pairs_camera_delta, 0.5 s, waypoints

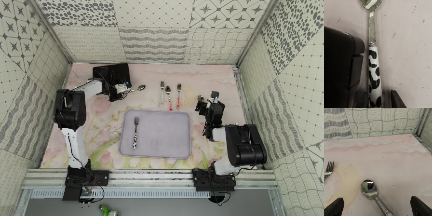R 257 -38 974, 10 -64 76, 99 12 -3, 87. L -252 -81 1079, 29 14 95, 35 91 -24, 28. Camera 929, 2 -48 -88

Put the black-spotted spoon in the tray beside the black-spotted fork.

R: position x=+0 y=+0 z=+0 | L: position x=+2 y=-2 z=+2 rotation rx=-4.2 ry=+1.4 rz=-2.6 grip=+1
